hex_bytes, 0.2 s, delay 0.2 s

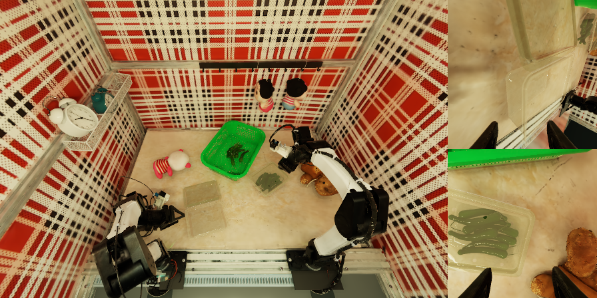R 282 711 494, -16 91 38, 63 -21 75, 64. L -199 793 260, 72 67 19, 65 -74 18, 52. Camera 871, 0 78 63, 100 1 0

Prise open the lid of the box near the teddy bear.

8797847B584A78C8E352F8C48D47908538058F08A7
